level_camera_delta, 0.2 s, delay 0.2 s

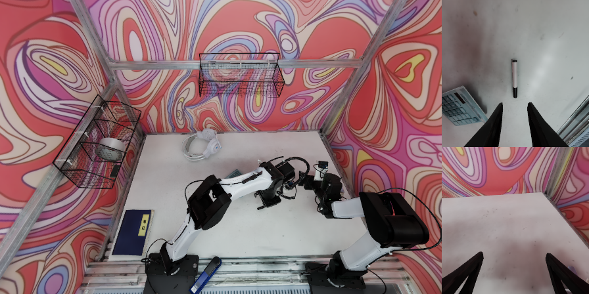R 426 793 489, 5 40 92, 100 5 -7, 93. L 190 789 350, 11 99 6, 34 1 -94, 40. Camera 869, -1 77 64, 100 1 0

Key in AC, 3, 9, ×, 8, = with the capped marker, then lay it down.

R500500500 L509496502499500495501
